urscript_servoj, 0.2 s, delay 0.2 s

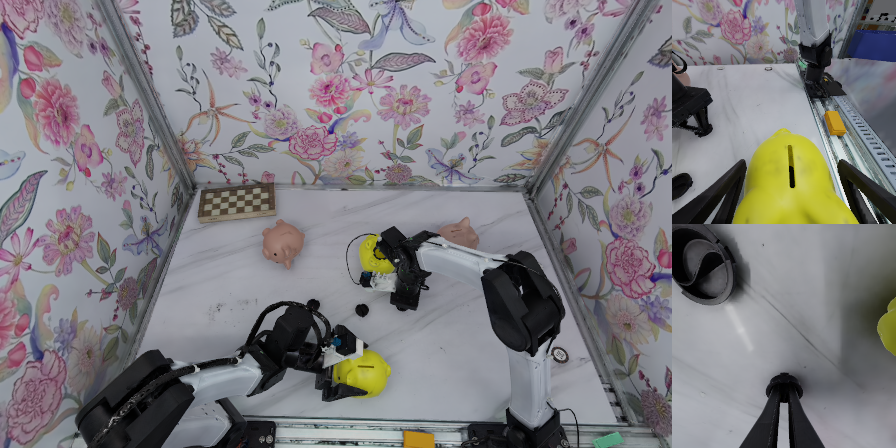R joints 33 118 83 -56 0 -40, 312 -94 16, -1 0 -100, 96 -27 -1, 8. L joints -44 71 14 26 46 22, 122 23 93, -6 -93 -36, -100 6 2, 94. Camera -136 62 884, 64 2 -77, 1 -100 -1
servoj([0.5803, 2.0606, 1.4502, -0.9770, -0.0058, -0.7052]) # right
rq_move(234) # right
servoj([-0.7619, 1.2406, 0.2511, 0.4455, 0.8114, 0.3879]) # left
rq_move(0) # left

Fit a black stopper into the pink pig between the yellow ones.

rq_move(255) # right
servoj([-0.7579, 1.2455, 0.2554, 0.4385, 0.8205, 0.3960]) # left
rq_move(109) # left
